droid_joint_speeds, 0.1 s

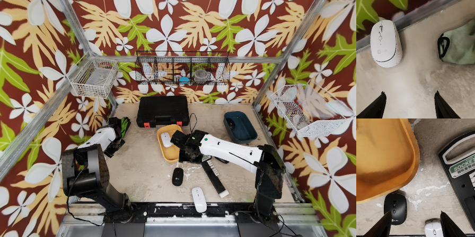R joints 55 110 89 -64 6 59, 228 0 104, 12 1 -99, -8 -100 -2, 67. L joints 13 98 62 -47 -24 -51, 296 441 71, 2 43 -90, 90 -39 -16, 63. Camera -46 63 795, 63 0 -78, 0 -100 0

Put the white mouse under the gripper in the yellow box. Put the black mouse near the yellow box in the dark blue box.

[0.26, 0.15, 0.12, -0.06, 0.01, 0.31, 0.31, 0.25, -0.04, -0.14, 0.30, -0.02, 0.10, 0.34]
